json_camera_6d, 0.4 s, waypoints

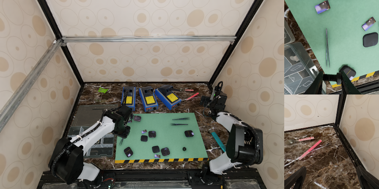R 473 34 945, 30 -31 90, 95 21 -24, 91. L -117 242 839, 6 54 84, 94 26 -23, 31. Camera 898, 1 -63 -77
{"right": {"position": [0.473, 0.034, 0.945], "rotation": [0.118, -0.928, -0.354, 0.947, 0.212, -0.241], "gripper": 0.091}, "left": {"position": [-0.117, 0.242, 0.839], "rotation": [0.340, -0.803, 0.489, 0.939, 0.257, -0.230], "gripper": 0.031}}

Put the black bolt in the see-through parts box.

{"right": {"position": [0.473, 0.034, 0.945], "rotation": [0.118, -0.927, -0.356, 0.948, 0.212, -0.238], "gripper": 0.091}, "left": {"position": [-0.207, 0.235, 0.830], "rotation": [-0.028, -0.846, 0.532, 1.000, -0.023, 0.015], "gripper": 0.000}}
